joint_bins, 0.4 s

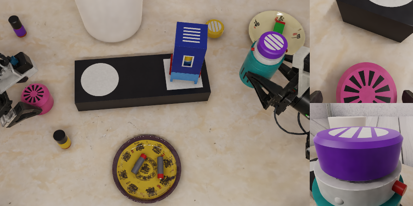R joints -12 97 19 76 -58 0, 348 -236 169, 70 71 -1, 71 -70 -2, 66. L joints 13 102 54 -29 39 70, 342 277 49, 31 -58 -75, -88 -48 1, 90. Camera 3 -2 745, 41 -2 -91, -1 -100 2

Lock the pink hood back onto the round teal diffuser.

128 128 128 128 128 128 66 125 131 126 135 127 124 247
